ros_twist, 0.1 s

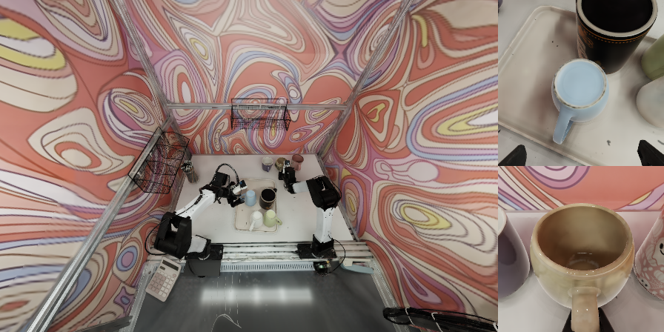R 526 -201 61, 90 0 -43, 0 -100 0, 16. L 282 115 133, 24 -65 -72, -94 -34 -1, 92. Camera -121 71 903, 63 -1 -77, -1 -100 1

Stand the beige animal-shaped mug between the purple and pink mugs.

right_twist: {linear: {x: 0.012, y: -0.001, z: 0.024}, angular: {x: 0.02, y: -0.09, z: -0.01}}
right_gripper: {position: 0.046}
left_twist: {linear: {x: 0.026, y: -0.042, z: -0.056}, angular: {x: 0.00, y: 0.00, z: 0.00}}
left_gripper: {position: 0.092}
